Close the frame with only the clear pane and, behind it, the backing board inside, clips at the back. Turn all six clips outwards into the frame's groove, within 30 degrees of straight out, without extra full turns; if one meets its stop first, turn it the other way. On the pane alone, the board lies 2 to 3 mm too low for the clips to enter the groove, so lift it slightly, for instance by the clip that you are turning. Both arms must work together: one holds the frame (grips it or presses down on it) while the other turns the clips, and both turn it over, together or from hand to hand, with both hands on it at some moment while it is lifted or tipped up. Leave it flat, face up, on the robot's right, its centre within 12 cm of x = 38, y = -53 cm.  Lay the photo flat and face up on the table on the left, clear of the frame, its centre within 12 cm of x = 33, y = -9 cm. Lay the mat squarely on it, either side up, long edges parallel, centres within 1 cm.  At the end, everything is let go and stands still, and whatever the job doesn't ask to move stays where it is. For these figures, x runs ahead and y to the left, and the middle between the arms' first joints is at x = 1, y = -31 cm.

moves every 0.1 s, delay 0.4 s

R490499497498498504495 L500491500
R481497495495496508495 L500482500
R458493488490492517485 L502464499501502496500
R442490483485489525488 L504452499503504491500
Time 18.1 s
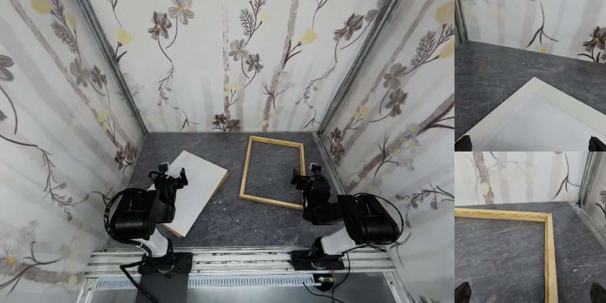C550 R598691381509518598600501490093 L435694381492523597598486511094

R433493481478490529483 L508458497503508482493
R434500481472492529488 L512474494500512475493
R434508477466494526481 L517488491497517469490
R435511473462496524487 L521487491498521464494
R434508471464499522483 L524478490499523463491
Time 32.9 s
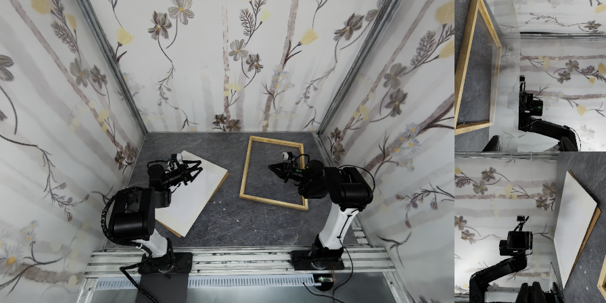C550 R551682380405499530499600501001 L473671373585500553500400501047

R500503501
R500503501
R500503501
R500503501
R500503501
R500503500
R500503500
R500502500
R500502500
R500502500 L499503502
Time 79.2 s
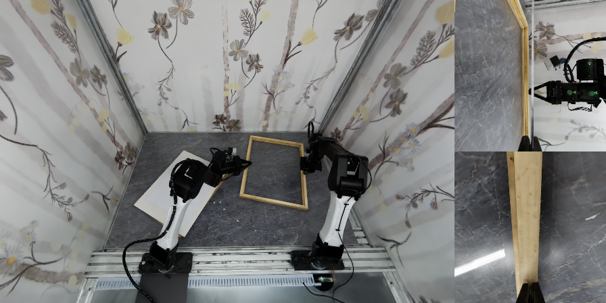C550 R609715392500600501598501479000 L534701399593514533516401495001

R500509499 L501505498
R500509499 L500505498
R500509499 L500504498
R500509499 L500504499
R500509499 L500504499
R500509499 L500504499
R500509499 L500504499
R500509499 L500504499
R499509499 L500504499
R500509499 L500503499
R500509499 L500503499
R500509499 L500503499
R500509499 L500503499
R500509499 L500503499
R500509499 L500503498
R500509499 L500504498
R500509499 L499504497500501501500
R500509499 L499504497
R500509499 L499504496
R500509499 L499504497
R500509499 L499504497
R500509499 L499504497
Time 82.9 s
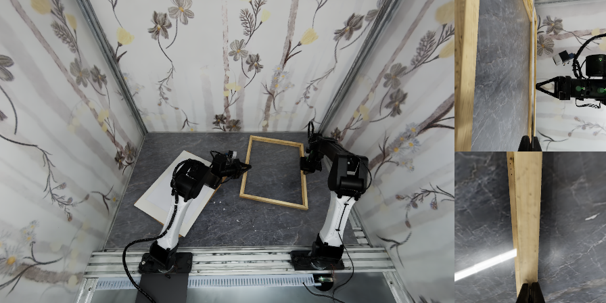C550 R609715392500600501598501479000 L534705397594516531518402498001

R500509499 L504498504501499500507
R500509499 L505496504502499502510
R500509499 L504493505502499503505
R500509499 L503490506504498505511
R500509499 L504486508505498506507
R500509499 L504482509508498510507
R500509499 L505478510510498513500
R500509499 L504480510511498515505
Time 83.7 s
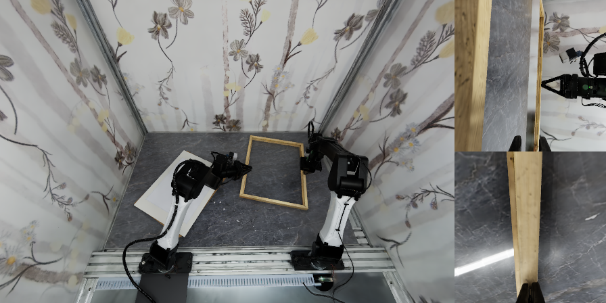C550 R609715392500600501598501479000 L535709395593520529521402500015

R500509499 L504482511511498515500
R500509499 L503483511511498516505
R500509499 L502483510510498516500
R500509499 L501484510510498517505
R500509499 L501485509510498517500
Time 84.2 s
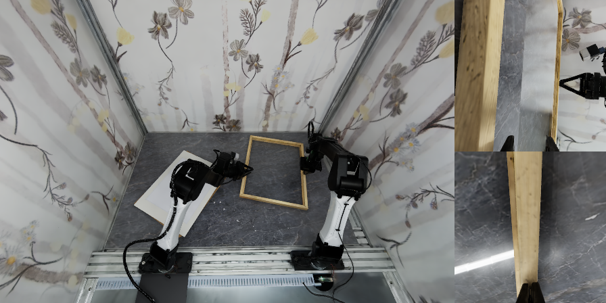C550 R609715392500600501598501479000 L535711394589534529536407498025

R500509499 L500485509510497517505
R500509499 L499487509509497517500
R500509499 L499486509508497515500
R500509499 L498486509507497512500
R500509499 L497485509507497508500
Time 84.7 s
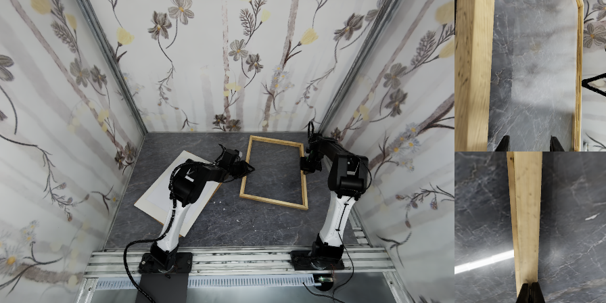C550 R609715392500600501598501479000 L537712395581550530555417492032

R500509499 L497484509506498505500
R500509499 L497483509505498503500
R500509499 L497483509504498502500
R500509499 L497483509504497501500
R500509499 L498483509504497500500
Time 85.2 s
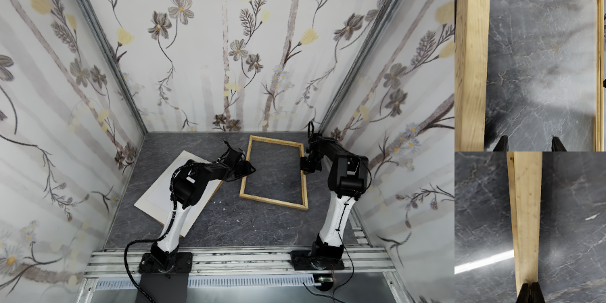C550 R609715392500600501598501479000 L537713395573561532566426488034

R499509499 L500483508504498499500
R500509499 L502485507504499498500
R500509499 L502487506503500497500
R500509499 L502491504502500497500
R500509499 L502494502
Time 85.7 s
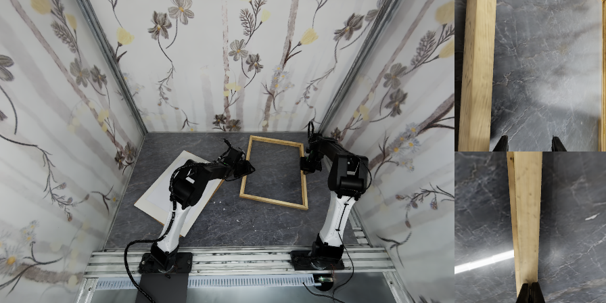C550 R609715392500600501598501479000 L536712395570563533570429489034

R500509499 L503496501
R500509499 L503496501
R500509499 L503496501
R500509499 L503497501
R500509499 L502498500
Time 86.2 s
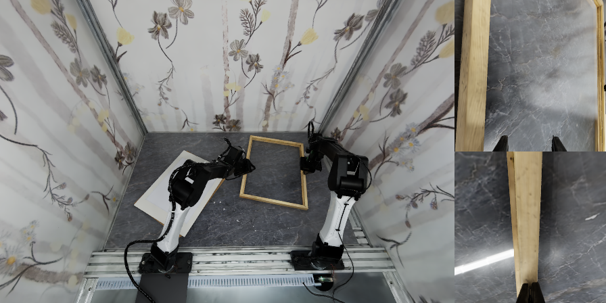C550 R609715392500600501598501479000 L536710396570562535570429488034

R500509499
R500509499
R500509499
R500509499
R500509499
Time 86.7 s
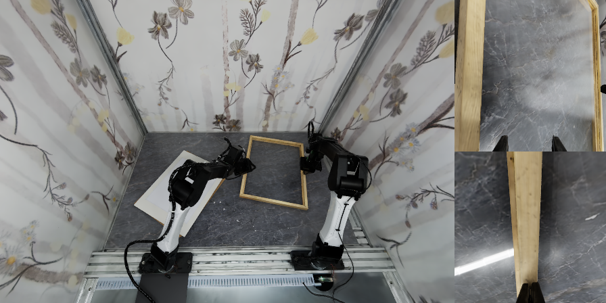C550 R609715392500600501598501479000 L537709397571561536568428487034

R500509499
R500509499
R500509499
R500509499
R500509499
R500509499 L499502499500500503500
R500509499 L500502499501500505500
R500509499 L499502500501500508500
R500509499 L500502500502500512500
R500509499 L500503500503499514505
R500509499 L499506498503499516505
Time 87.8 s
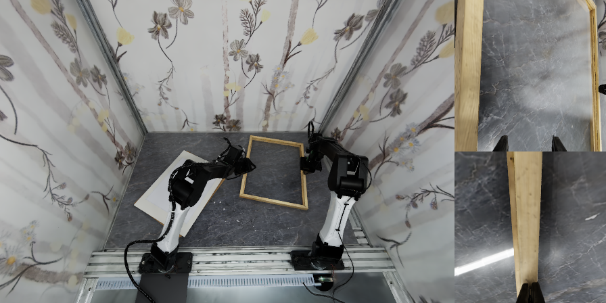C550 R609715392500600501598501479000 L537709397571560536568428487034

R500509499 L496508497502499515500
R500509499 L494508498502500513500
R500509499 L491507498501500510500
R500509499 L489506499500500508500
R500509499 L488504500500499506500
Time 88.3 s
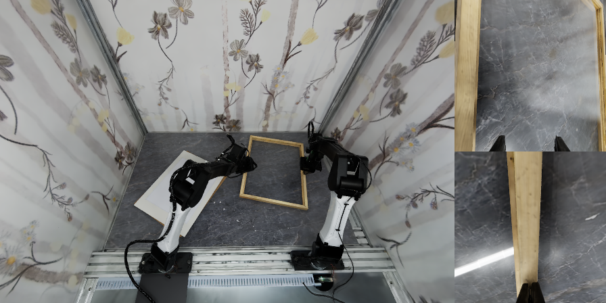C550 R609715392500600501598501479000 L538707398565566538574435485038

R500509499 L487501501500499505500
R500509499 L487500501500499504500
R500509499 L485501501500499504500
R500509499 L485504501499499504500
R500509499 L486506499499500505500
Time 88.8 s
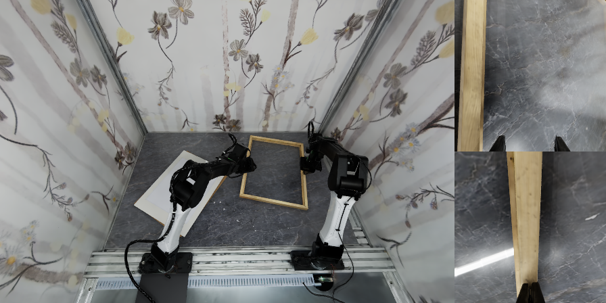C550 R609715392500600501598501479000 L537708397562569538578440483038

R500509499 L489509496498500505500
R500509499 L491510495498500505500
R500509499 L492510495498500504500
R500509499 L492510495498500504500
R500509499 L492510495498500504500
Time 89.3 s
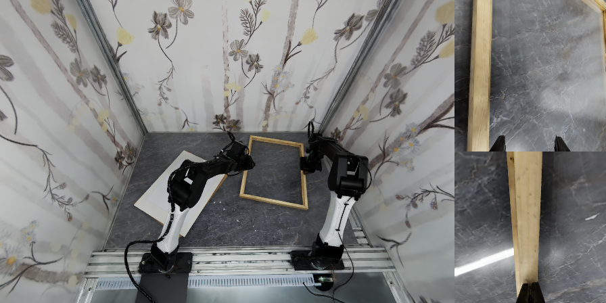C550 R609715392500600501598501479000 L534705399561568540578440483038

R500509499 L493509495498500504500
R500509499 L494507497498500503500
R500509499 L495506498
R500509499 L496505500
R500509499 L497504500
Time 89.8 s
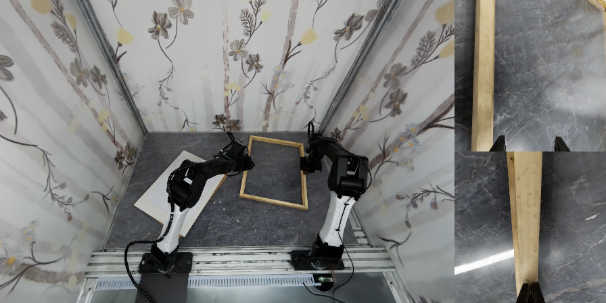C550 R609715392500600501598501479000 L534706398561569539579441482038

R500509499 L499502501
R500509499
R500509499
R500497499 L498491499
R500485499 L496481498
